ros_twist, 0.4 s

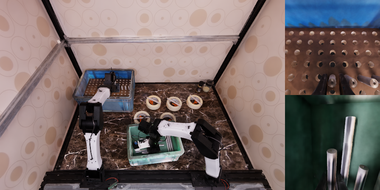R 142 18 22, -28 15 -95, 95 15 -26, 11. L 599 275 115, 72 -1 -69, -2 -100 0, 21. Camera -126 66 886, 64 0 -77, -1 -100 0

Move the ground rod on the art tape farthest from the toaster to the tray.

right_twist: {linear: {x: 0.002, y: 0.001, z: -0.001}, angular: {x: 0.00, y: -0.01, z: 0.00}}
right_gripper: {position: 0.024}
left_twist: {linear: {x: 0.001, y: 0.000, z: 0.001}, angular: {x: 0.00, y: 0.00, z: 0.00}}
left_gripper: {position: 0.000}
